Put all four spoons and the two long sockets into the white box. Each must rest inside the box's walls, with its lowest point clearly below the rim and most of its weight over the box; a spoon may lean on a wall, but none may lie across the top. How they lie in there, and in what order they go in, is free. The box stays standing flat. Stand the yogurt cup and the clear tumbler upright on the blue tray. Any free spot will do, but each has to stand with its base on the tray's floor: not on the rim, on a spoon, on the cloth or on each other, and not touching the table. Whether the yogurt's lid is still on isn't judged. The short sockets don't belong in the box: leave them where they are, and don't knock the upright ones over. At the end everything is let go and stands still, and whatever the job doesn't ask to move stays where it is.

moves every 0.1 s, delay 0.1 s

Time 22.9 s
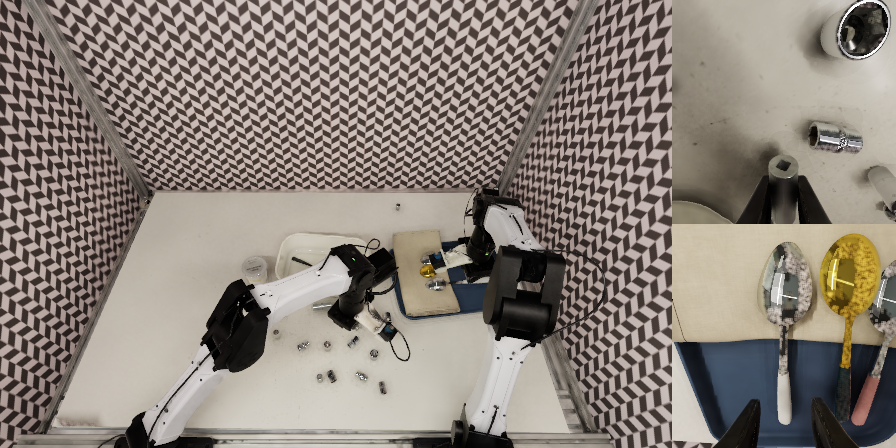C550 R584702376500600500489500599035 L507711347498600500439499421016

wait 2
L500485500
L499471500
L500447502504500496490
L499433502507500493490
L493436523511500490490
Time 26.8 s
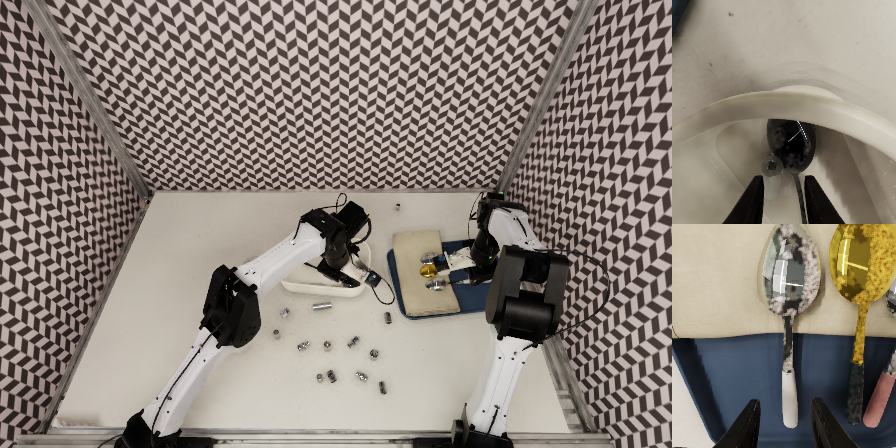C550 R587706375500600500492500600035 L505704381517597519448525418027

R500522504 L497434499504460486538
R500521504 L495445496501457488538
R500521503 L492460488498456490519
R500521503 L489466481497456491500
R500516503 L484467472499455490500
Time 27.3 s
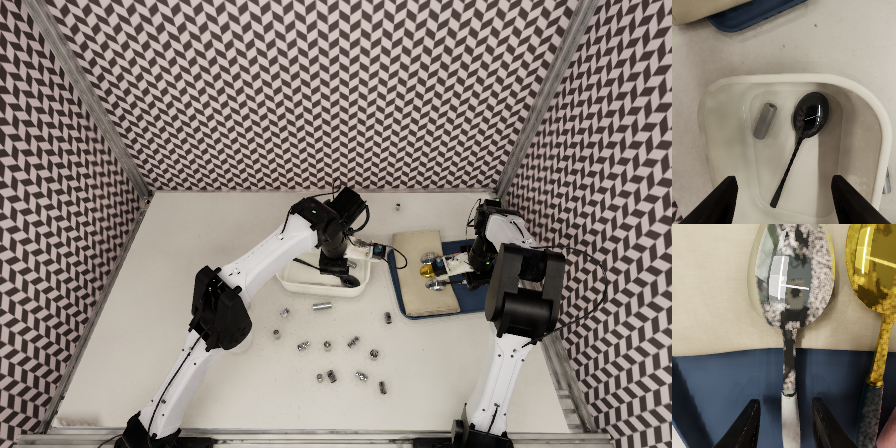C550 R587712375500600499492501600035 L503692379516596525494526404064

R500512503 L481464469502454488500
R500508503500499500465 L483466473506454486500
R500507502500499500465 L489468481509454484500
R499508501499499500487 L492476487510453484500
R499508501499500500490 L493483490509453484500
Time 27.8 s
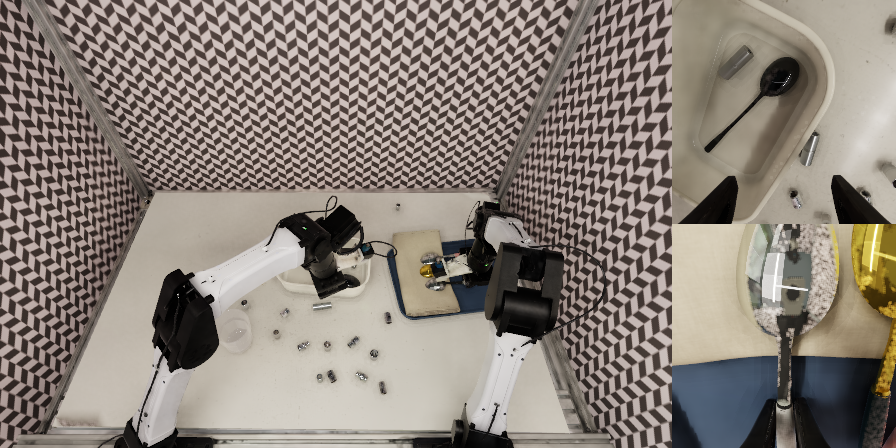C550 R587713376500600500492500600012 L494688365508596528544521413064

R499496501499499500490 L494489492509453485500
R500484501499500500490 L494491493509453485500
R500484501 L495495495509453485500
R500485501 L495497496509453484500
R499489500 L496502499509453485500
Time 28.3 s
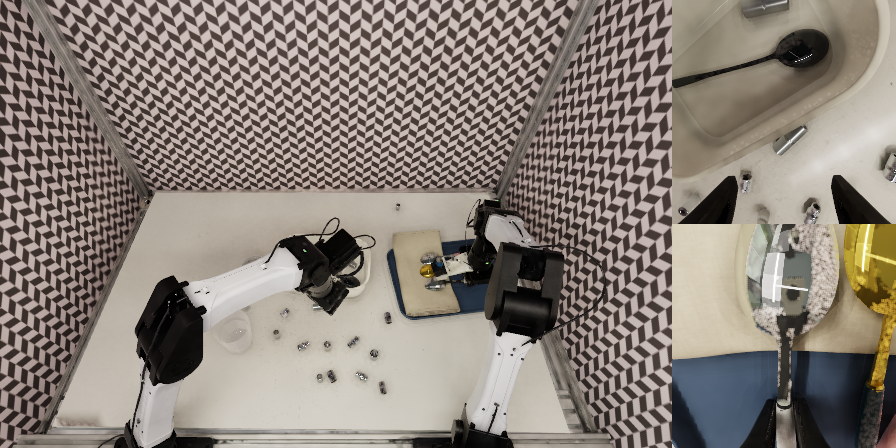C550 R587711376500600499492501600012 L490695358500595531583517448064

R499491500 L497505501510453485500
R500492502 L499507503510456486500
R501493502 L500512504509459487500
R500495502 L500510506508467490500
R500497501 L500510506507473492500
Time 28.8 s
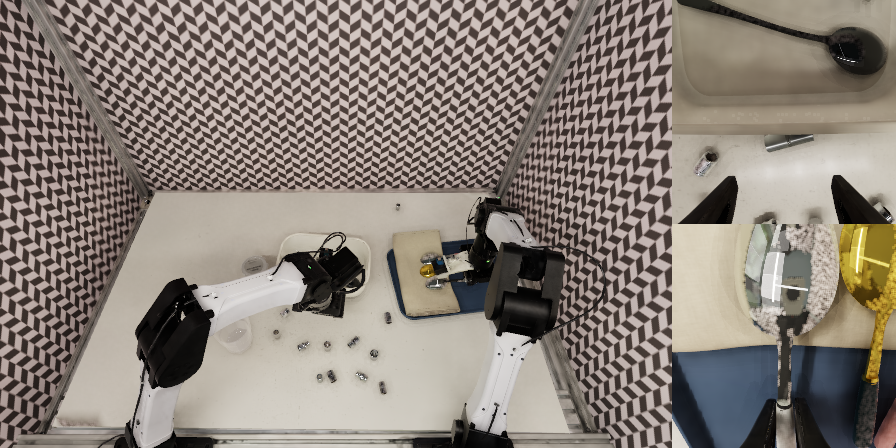C550 R587710376499600498492502600012 L489701356496594534599508490064

R501497501 L500505505506482496500
R501497502 L500500505506489498500
R501497502 L500496505506494499500
R500497502 L500495505506496500500
R501497501 L499495504506497501500
